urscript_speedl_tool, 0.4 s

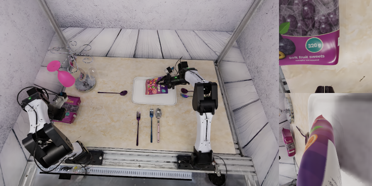R 133 854 579, -88 48 6, 48 88 -2, 24. L -430 805 328, 4 99 16, 98 0 -22, 0. Camera 927, 0 86 51, 100 0 0

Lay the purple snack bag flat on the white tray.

speedl(in_tool([0.001, 0.000, -0.003, 0.01, 0.00, 0.01]), a=5) # right
rq_move(255) # right
speedl(in_tool([0.000, 0.000, 0.000, 0.00, 0.00, 0.00]), a=5) # left
rq_move(255) # left
